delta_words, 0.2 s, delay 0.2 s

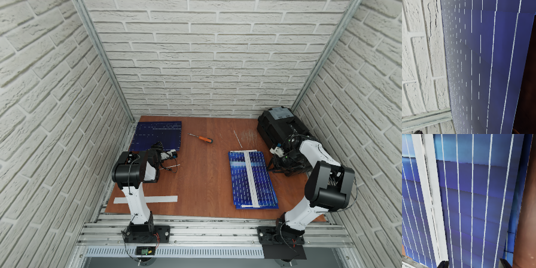R 375 775 398, -43 90 -2, 90 43 -1, 40. L -252 825 577, -2 31 95, 0 95 -31, 66. Camera 878, 0 77 64, 100 0 0

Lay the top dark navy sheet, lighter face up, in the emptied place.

R right 0 open 1 L right 1 down 2 near 1 tipnear 1 tipright 1 open 1
